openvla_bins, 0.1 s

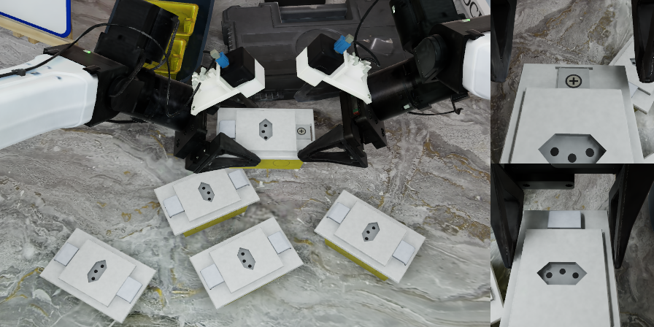R 77 -50 729, -84 30 45, 0 -83 56, 88. L 5 -40 742, 86 28 43, 0 84 -54, 77. Camera 746, 1 -54 -84

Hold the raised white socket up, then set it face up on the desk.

125 130 130 128 128 128 253 128 128 128 128 128 128 103
